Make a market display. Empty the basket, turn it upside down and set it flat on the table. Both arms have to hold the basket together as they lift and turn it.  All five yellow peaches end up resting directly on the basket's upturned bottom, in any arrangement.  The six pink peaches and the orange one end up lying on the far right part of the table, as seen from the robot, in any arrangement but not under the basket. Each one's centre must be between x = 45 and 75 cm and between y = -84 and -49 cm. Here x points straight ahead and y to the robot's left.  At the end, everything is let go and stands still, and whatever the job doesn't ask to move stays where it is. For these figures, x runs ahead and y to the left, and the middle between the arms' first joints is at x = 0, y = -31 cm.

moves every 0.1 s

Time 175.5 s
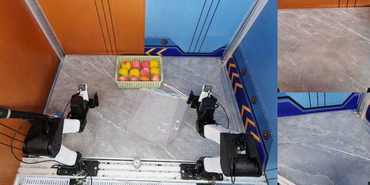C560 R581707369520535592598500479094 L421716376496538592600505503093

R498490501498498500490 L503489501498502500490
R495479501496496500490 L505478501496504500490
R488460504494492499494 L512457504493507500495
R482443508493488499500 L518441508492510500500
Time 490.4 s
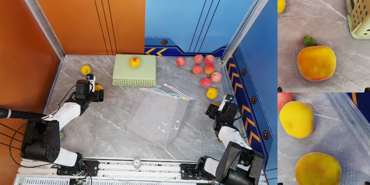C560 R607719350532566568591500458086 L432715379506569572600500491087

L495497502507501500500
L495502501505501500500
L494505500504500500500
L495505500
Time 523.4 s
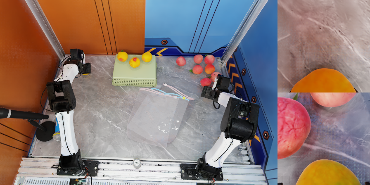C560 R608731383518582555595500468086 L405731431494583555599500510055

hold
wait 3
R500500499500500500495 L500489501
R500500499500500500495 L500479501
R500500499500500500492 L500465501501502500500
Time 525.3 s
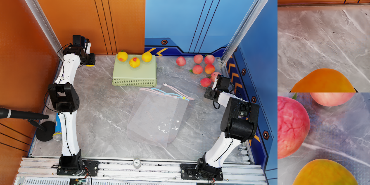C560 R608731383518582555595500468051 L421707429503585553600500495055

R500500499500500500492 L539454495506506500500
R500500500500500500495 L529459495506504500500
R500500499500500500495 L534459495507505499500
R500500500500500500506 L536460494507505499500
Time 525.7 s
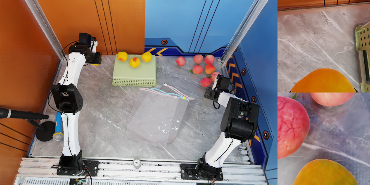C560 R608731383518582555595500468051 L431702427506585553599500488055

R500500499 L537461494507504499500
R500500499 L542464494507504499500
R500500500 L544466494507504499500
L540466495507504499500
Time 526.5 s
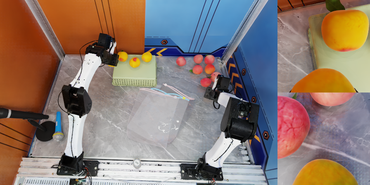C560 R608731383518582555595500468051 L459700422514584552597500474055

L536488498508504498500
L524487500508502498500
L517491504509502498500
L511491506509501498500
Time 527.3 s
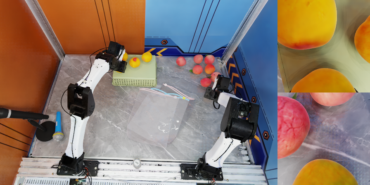C560 R608731383518582555595500468051 L468710419517585550595500468055

L502483507507500498500
L501487506506500499500
L501488505505500499500
L501489504505500499500
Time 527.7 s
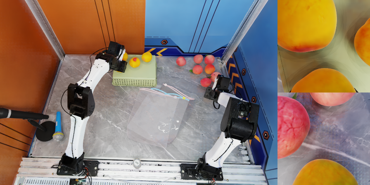C560 R608731383518582555595500468051 L468710419517585551595500468055

L501491504504500499500
L501492504504499499500
L501493504504499499500
L501494504503500499500
L501495504503500499500
L501495504503500499500
L502496504503500499500
L502496504503500499500
L502496504503500499500
L501496504503500499500
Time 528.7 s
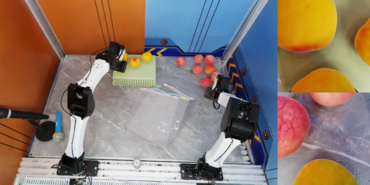C560 R608731383518582555595500468051 L469711419517584551595500468055

L501496504503500499500
L501497503
L501496502
L501496501
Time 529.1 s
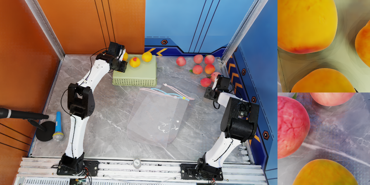C560 R608731383518582555595500468051 L469711420518584552595500468055

L500496500
L500496500
L499496499
L500496499
L500497499
L500497499
L499497499
L500497499
L500498499
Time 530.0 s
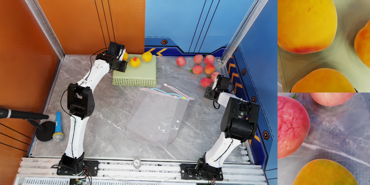C560 R608731383518582555595500468051 L469710420518583553595500468055

L500498499
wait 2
R500490500 L500499499500500500533
R500480500 L499499499500500501533
R500465500500497500500 L499499499500500500519
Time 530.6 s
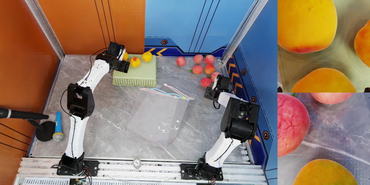C560 R608730382518583553595500468050 L469710420518583553595500468087

R500451501501495500500
R500453503502495499500
R493455503502492499500 L500493499
R484460502500490500500 L499488497
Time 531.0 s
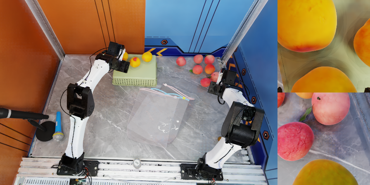C560 R609718384518581556595499470050 L469710420518583553595500468087

R478458502499488501500 L499483496
R482464502500490500500 L499483497
R471470505501490500500 L500478499
R461478506500489500500 L500475500
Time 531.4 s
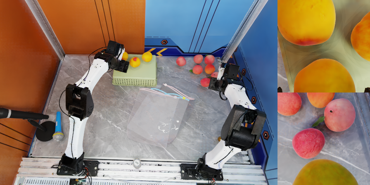C560 R604708385513581556598500478050 L468706418517584552595500468087

R452480510500489501500 L499472500503500499500
R461480510501491500500 L499477499503500499500
R463480511502493500500 L498476497506501498500
R464482510502494500500 L499473496508502497500
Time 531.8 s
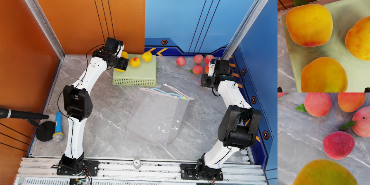C560 R592704388507582557599500488050 L468699416518582554595500468087

R459482512502493500500 L498470496511503496500
R464485511502494500500 L501473502511503496500
R465488511501494500500 L497476495513504496500
R465491511500495500500 L492481488513504496500
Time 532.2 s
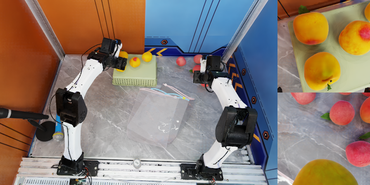C560 R580699392502580560600501496050 L466693412522578559594500466087

R459491513499494500500 L486483479513504495500
R464495511499495500500 L489477489514503495500
R465496510499495500500 L490475490517504494500
R465496510499495499500 L490479487518505494500
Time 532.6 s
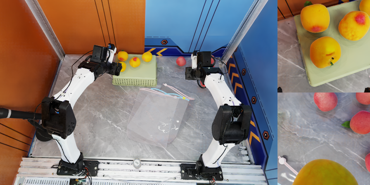C560 R568696396498580560600501503050 L461689402526571565594498465087

R460494513499494499500 L486485478517505495500
R464495511499495499500 L489483486515504495500
R464496510499495500500 L490478488517505495500
R465497509499495499500 L490479485518505495500
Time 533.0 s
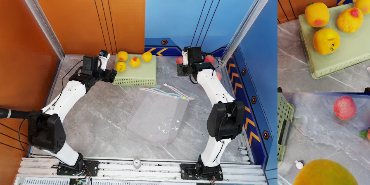C560 R557693400493579560600501510050 L455686393530562572593498463087

R460496512499494499500 L487484477517505495500
R465498509499495499500 L490483484515505496500
R465500509499495499500 L490479484516505495500
R466502508498495499500 L489480481517506495500
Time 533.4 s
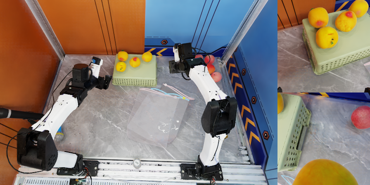C560 R545691404490579560599501516050 L449683384535552578592498461087

R462501511499495499500 L486484473516506495500
R469502508499495499500 L491484482514506496500
R467504507499495499500 L499484495511505498500
R465504508499495499500 L504490505507505499500
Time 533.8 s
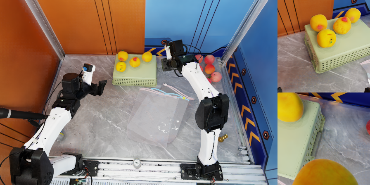C560 R535690408486579560598501522050 L445679376539542582591498458087

R461504511499494499500 L504497506504504500500
R455506511499493499500 L503500506503503500500
R454508509498493499500 L501500506502502500500
R457509508498493498500 L501501506
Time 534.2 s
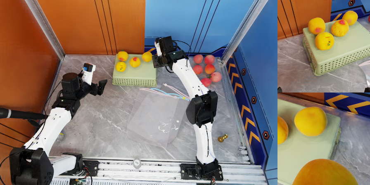C560 R521689413481577560596501529050 L446678377540540582590498456087

R460517507498493498500 L501502506
R462525506498492498500 L501503505
R473525502498494498500 L500502503
R479529501498494498500
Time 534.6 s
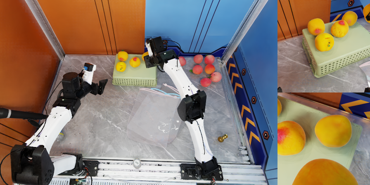C560 R511694416478578559594500534050 L446679378541540582590499456087

R484528501498493498500
R485527503499493499500
R486529503499494499500
R488530501498495499500
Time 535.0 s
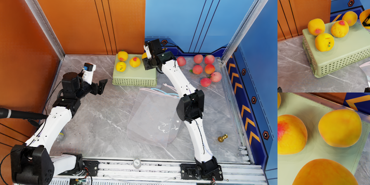C560 R510699416478579557593500537050 L446679378541540582590499456087

R489523501498496499500
R489520501499497499500
R489518501499497499500
R490513501500497500500
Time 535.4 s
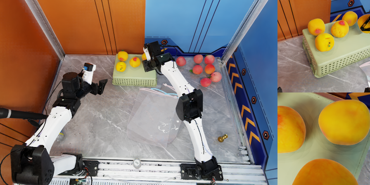C560 R510703416478581555593500537050 L446679378541540582590499456087

R490514501499497500500
R491516501499497499500
R491517500499497499500
R491515500499497499500
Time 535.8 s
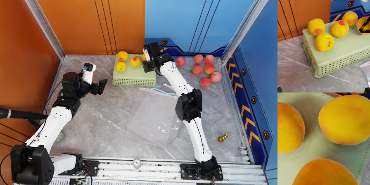C560 R510706417478581554593500538050 L446679378541540582590499456087

R491512500
R491513500499497499500
R491513500499497499500
R491513500499497499500
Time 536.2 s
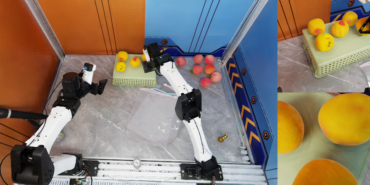C560 R510707417479582553593500538050 L446679378541540582590499456087

R492510499
R492507499
R492506499
R492506499
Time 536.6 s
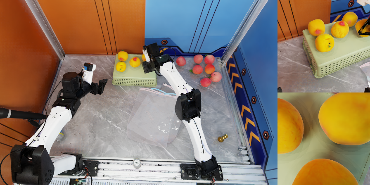C560 R509708417479582553592499538050 L446678378541539582590499455087

R492506499
R494504499
R497502499
hold
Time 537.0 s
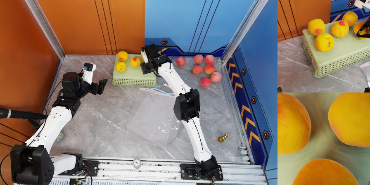C560 R507710416478582552592499540050 L446678378541540582590499456087

R501499501
hold
R501499501
R501499501
R501499501
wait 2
R500498500501500501537
R500498500500500501537
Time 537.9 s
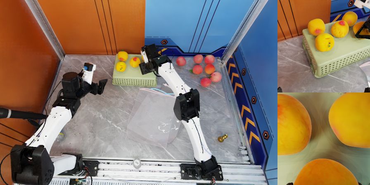C560 R507710417478582552591499540075 L446679378541540582590499456087

R500499499500500500522
R501496499
R502487497
R504478494
R504468492501501500500
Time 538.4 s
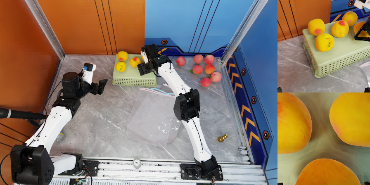C560 R507709416478583552591500541086 L446679378541540582590499456087

R505459491502502501500
R505453493505504501500
R505450494507505502500
R509452493507507502500
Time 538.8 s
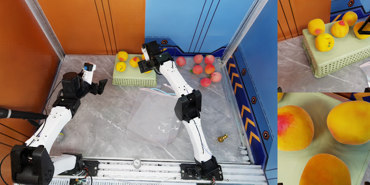C560 R508700415477581554592500539086 L446679378541540582590499456087

R513458491507509501500
R523470484507510500500
R532477481508511501500
R531479484509510501500
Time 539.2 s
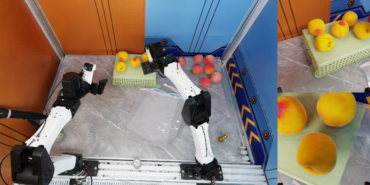C560 R514696406482581556594498533086 L446679378541540582590499456087

R531474490513510503500
R535475493515511504500
R542482488514512503500
R532481495512510503500
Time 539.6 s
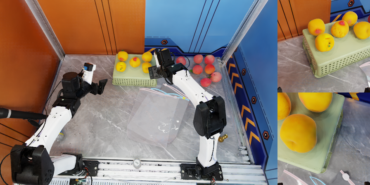C560 R524694399486577563597496526086 L446679378541540582590499456087

R531479496513510503500
R532480494513510503500
R540487484512511502500
R533484491511510502500
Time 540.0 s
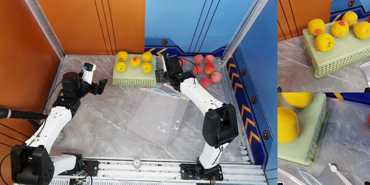C560 R534694394490572569598496518086 L446679378541540582590499456087

R533482492512510502500
R534483491512510502500
R541489483511511502500
R533487489510509502500
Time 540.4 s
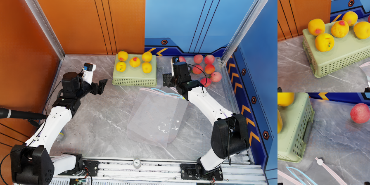C560 R543692388495566575599496511086 L446679378541540582590499456087

R532485490511510502500
R533486488511510502500
R541491481511511502500
R533489487509509501500
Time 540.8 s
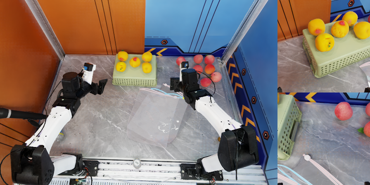C560 R553692381500561579600496503086 L446679378541540582590499456087

R533487489510509501500
R533487488511509501500
R539493482510510501500
R533491486509509501500
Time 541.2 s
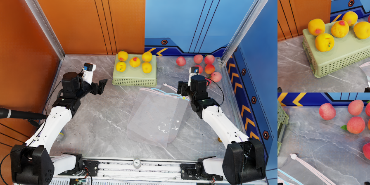C560 R563691375506556583600497495086 L446679378541540582590499456087

R527489490509508501500
R523491491508506500500
R523494490506506500500
R520494491506505500500
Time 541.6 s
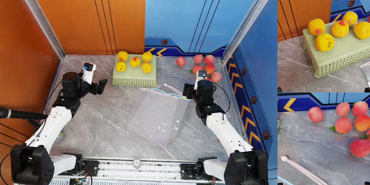C560 R570690372510551585599499489086 L446679378541540582590499456087

R516493494505504500500
R513495495504503500500
R511496495504503500500
R510497495504503500500
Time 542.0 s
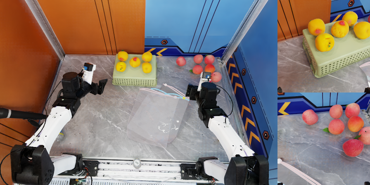C560 R573689370513549586599499485086 L446679378541540582590499456087

R510497495504503500500
R511496495504503500500
R509495497503502500500
R506495498503501500500
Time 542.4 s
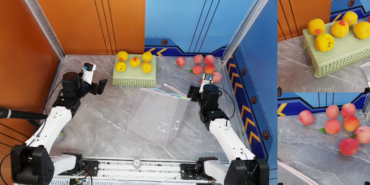C560 R575689368515547587599499483086 L446679378541540582590499456087

R504496499
R503497500
R503497499
R503497499
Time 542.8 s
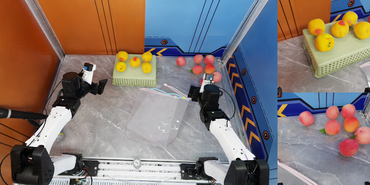C560 R576689368515547587599500484086 L446679378541540582590499456087

R502498499
R502498500
hold
hold
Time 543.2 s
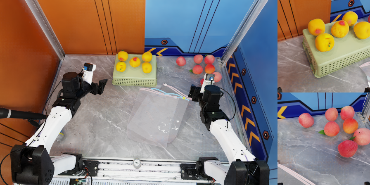C560 R576688368515545588599500483086 L446679378541540582590499456087

hold
hold
hold
hold
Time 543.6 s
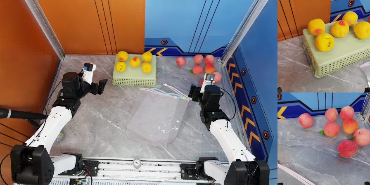C560 R576688368515545588599500483086 L446679378541540582590499456087

hold
hold
hold
hold
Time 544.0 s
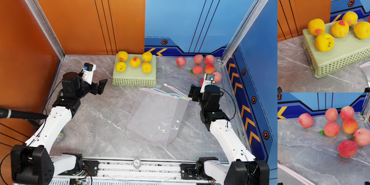C560 R576688368515545588599500483086 L446679378541540582590499456087

hold
hold
hold
hold
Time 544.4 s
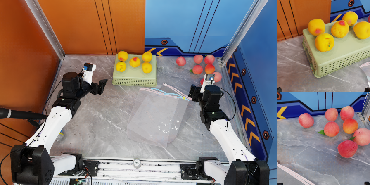C560 R576688368515545588599500483086 L446679378541540582590499456087

done
